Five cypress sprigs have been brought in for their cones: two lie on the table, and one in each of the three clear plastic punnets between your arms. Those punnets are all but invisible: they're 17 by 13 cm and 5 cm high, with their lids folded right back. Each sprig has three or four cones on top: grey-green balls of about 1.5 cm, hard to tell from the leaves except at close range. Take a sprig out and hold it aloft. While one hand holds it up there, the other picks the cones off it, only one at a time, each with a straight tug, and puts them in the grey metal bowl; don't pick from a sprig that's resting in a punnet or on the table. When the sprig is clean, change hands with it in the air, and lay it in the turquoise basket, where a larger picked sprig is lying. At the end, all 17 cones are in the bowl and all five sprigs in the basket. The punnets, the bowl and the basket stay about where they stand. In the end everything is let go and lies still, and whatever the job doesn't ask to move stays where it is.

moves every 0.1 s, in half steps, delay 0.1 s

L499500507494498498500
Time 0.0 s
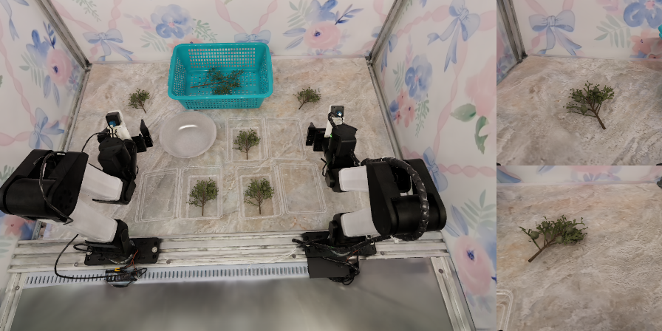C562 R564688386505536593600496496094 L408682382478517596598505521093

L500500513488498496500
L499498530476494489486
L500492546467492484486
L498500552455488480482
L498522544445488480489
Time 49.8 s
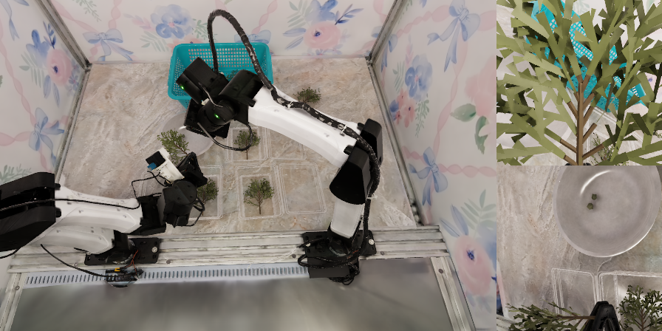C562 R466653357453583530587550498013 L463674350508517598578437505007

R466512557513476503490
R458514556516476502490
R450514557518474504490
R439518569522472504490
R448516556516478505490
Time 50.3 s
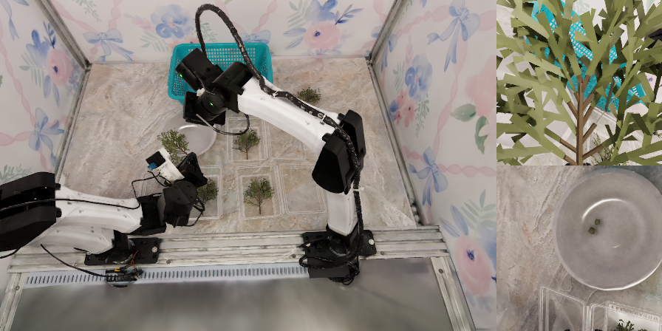C562 R462659370454583531589544514013 L463674350508517598578437505007

R451524553515476504490
R448528551518474504490
R441534563520472503490
R450528547516478502490
R452538541514478501490
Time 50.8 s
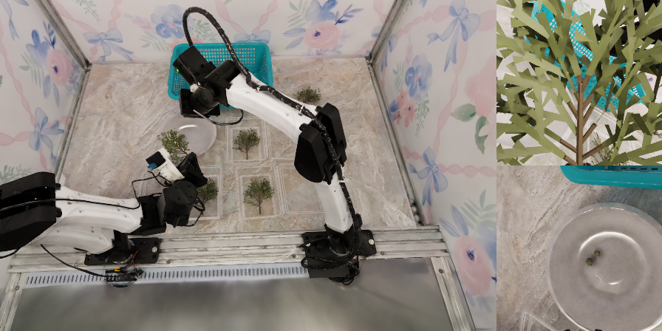C562 R458667380454583532588539526013 L463674350508517598578437505007

R453546534516476500490
R449556539517472498490
R455546531513478500490
R459554526511478499490
R463556522512478497490
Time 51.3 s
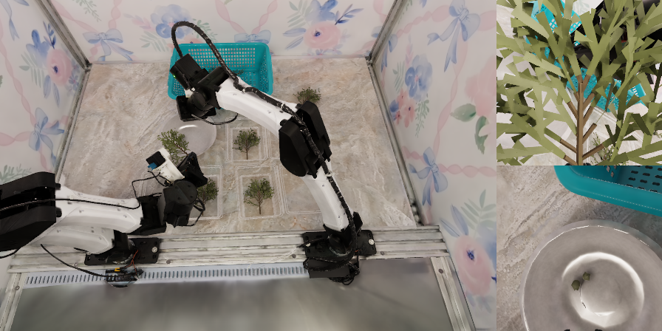C562 R454679385457585531587531539013 L463674350508517598578437505007

R458564521515476497490
R460572519514478495490
R465568516512480494490
R467558513511482496490
R470542509508486499490
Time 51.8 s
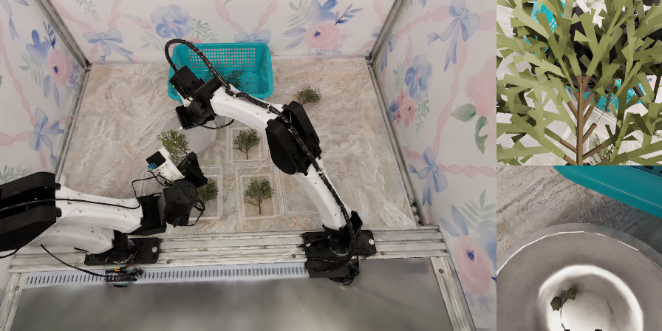C562 R452692388459586530584522550013 L464674350508517598578437505007

R468532508509488502490
R469526507509490502490
R469522507508490503490
R472524506506492502490
R472524506505492504490
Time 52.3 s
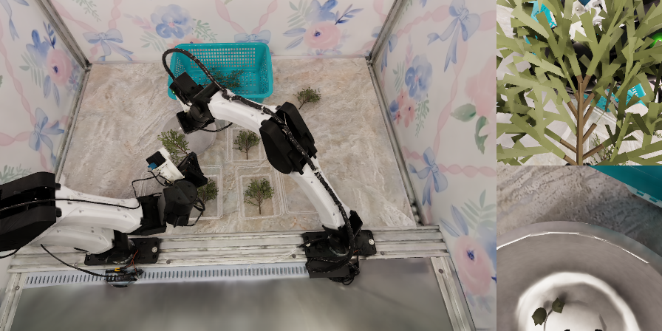C562 R452698389462587530582517555013 L464674350508517598578437505007

R471516505505494504490
R471516505505494504490
R471516505506494505490
R473516502503494505490
R474514500503494505490
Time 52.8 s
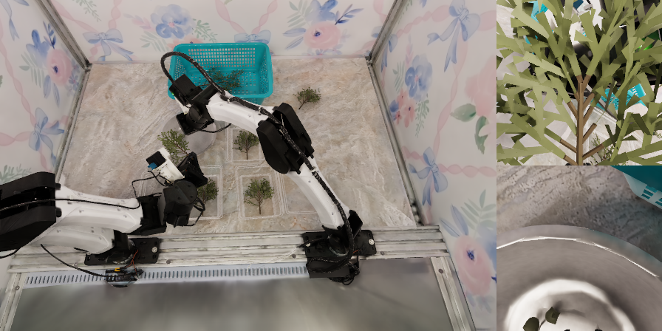C562 R451701390462588530581515557013 L464674350508517598578437505007

R476512499502496504490
R477512497501496506490
R477510497501498506490
R477508497501498506490
R477508497501498506490
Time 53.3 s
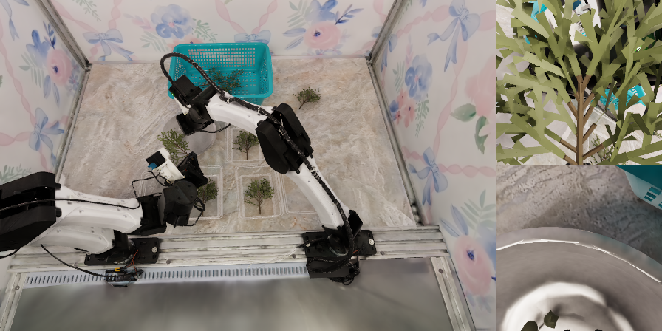C562 R451702391462588530580515558013 L464674350508517598578437505007

R481502495
R485496496
R491494498
R497494500
hold
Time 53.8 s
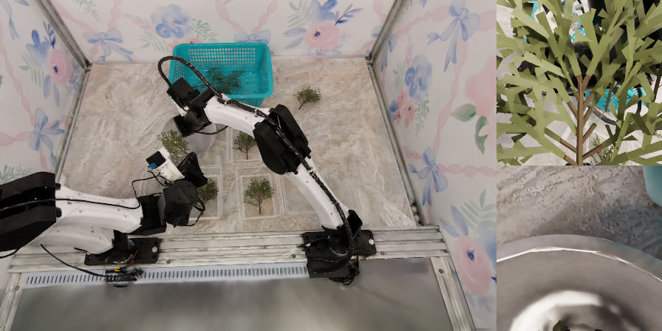C562 R448703390461587531579515559013 L464674350508517598578437505007

hold
hold
R503498500500500500514
R503498500500500500512
R503498500500500500510
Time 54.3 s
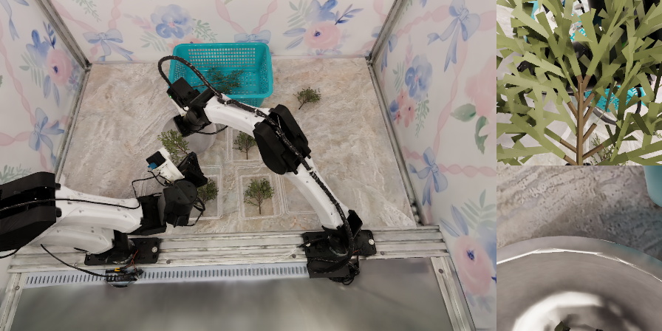C562 R448703390460586531580516559024 L464674350508517598578437505007

hold
hold
hold
R504480498502494501500
R505462497503490505500
R508416493509478512505
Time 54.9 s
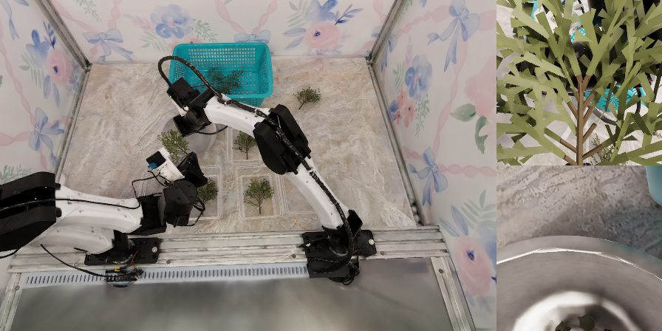C562 R448703390460587530579516559024 L464674350508517598578437505007

R510366490516468518505
R511320493521460524507
R507344501520470523500
R511354493517466521500
R520378468512460514506
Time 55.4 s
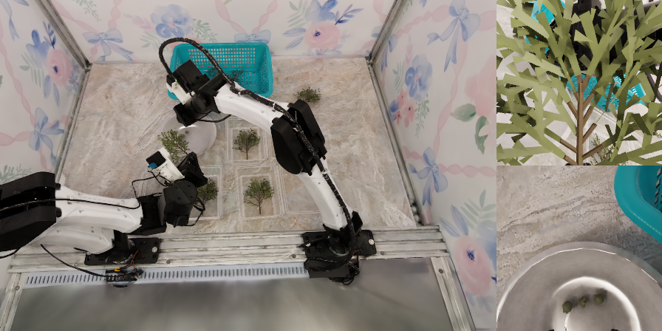C562 R449682388446579529567519572032 L464674350508517598578437505007

R529376447510452510506
R543364422508450509510
R552360401505448509507
R554388395502452504511
R553426397497458498507
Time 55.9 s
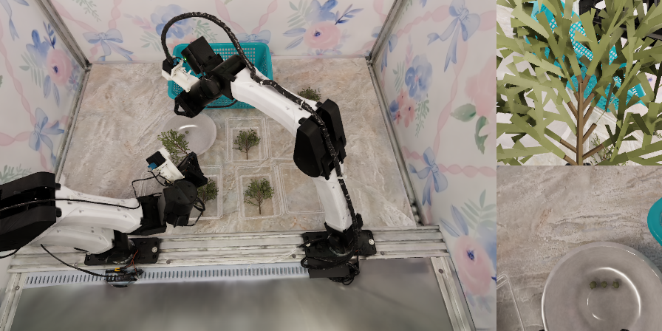C562 R454660379434573518545519587045 L464674350508517598578437505007

R551458403493462492500
R539484424492472491500
R540482422492472491507
R543470416492472494507
R543458409494470495500
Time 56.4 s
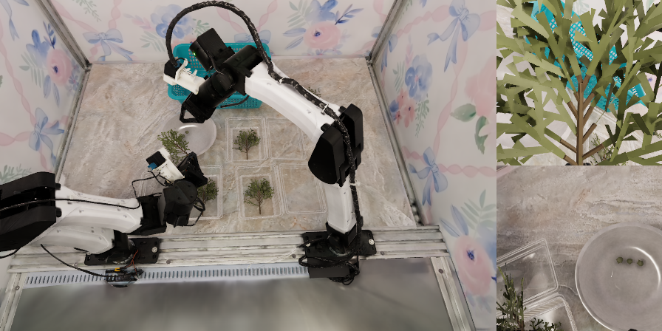C562 R461652366434575505530520593055 L464674350508517598578437505007

R522478408495470496500
R498508412495472496500
R477538436495478496500
R467550461496486499500
R469534488500492503500
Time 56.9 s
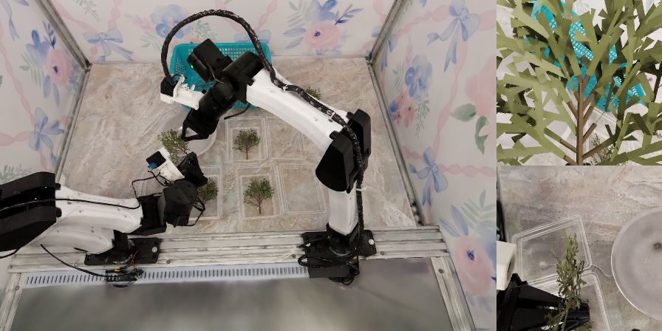C562 R462653352437577493517522596056 L464674350508517598578437505007

R468532498
R469532501
R471538498
R477536497
R481532498
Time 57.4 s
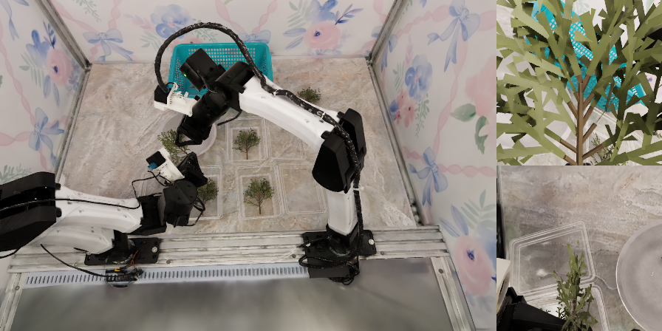C562 R457657352436576493514521597056 L464674350508517598578437505007

R482528496
R484528498
R485530496
R487532497
R490530497
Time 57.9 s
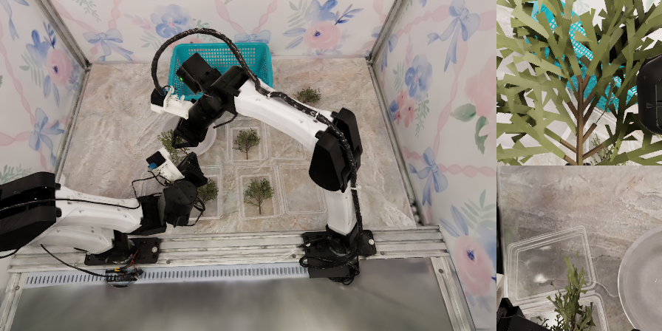C562 R455659352435576492514521597056 L464674350508517598578437505007

R491526498
R494522498
R497522498
R497520498
R497520498
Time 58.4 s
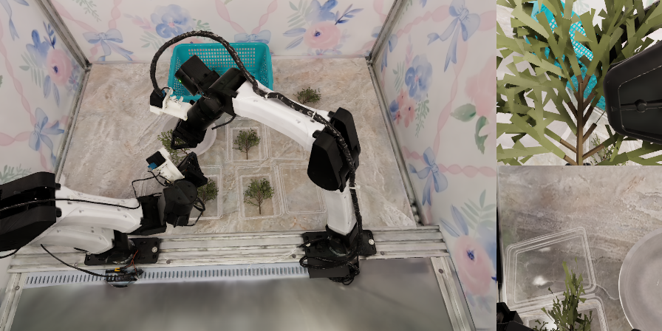C562 R454661352435575492514522597056 L464674350508517598578437505007

R498518496
R500512497
R501506498
hold
hold
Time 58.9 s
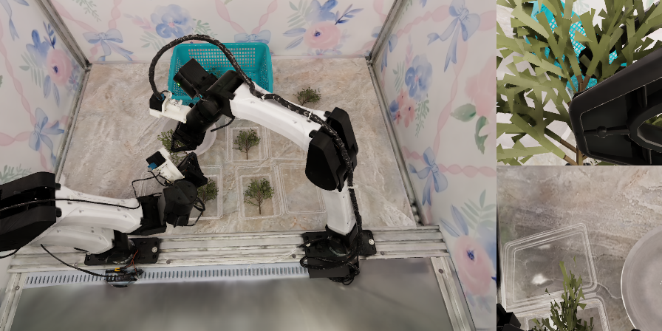C562 R453663352436577491514522597056 L464674350508517598578437505007

R500498500500500500460
R500498500500500500460
R500498500500500500462
R502498507502502501482
R502500507503502500483
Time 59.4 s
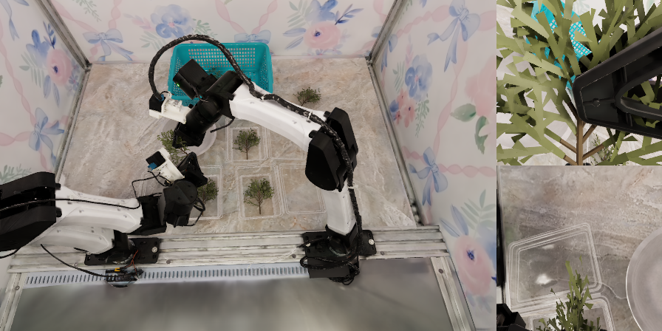C562 R453663350436576490514524596018 L463674350507517598578437505007

R502500507503502500483
R501500506503500500483
R501500506 L500500500500502500539
R502498504 L500500500500502500539
R500498500 L500500500500502500527
R498496496
R498496496
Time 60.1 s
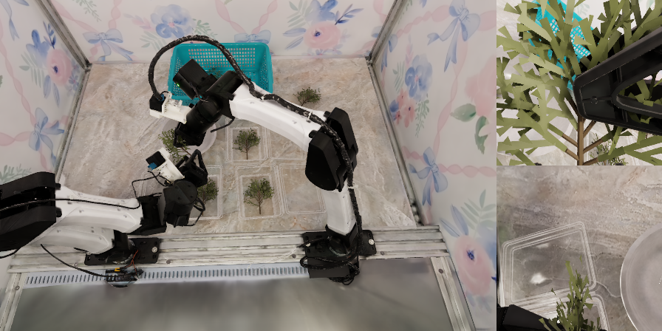C562 R454664352437577492515522597018 L463674350507517598578437505045

R498496496
R498496496
R498496496 L498498486499506502505
R498496496 L497494472496512502505
R498496496 L495490445489524504511
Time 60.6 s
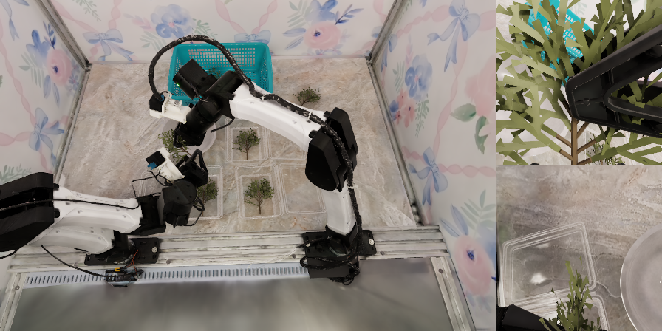C562 R454663351437577492514522597018 L464672349511516598576435502049

R498498499 L492496425483532509508
L491512440483526515500
R505492517506502499490 L492536455472518529495
R511486534511502499490 L497548468463512537495
R520476562520502498490 L499540472461510533491
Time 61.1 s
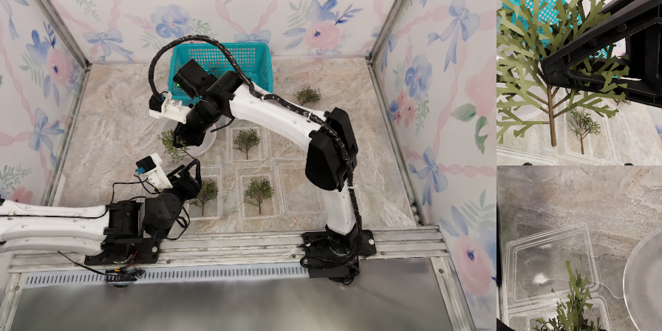C562 R453663351436576491513522597018 L465668339527523594576435494054

R531472580527502495490 L495538473465508528494
R538472591531504493490 L489544476468506528500
R533486564523502490490 L486538482476504521500
R533492562524502489490 L491528483478502518494
R535492566525502487490 L494522482478502516494
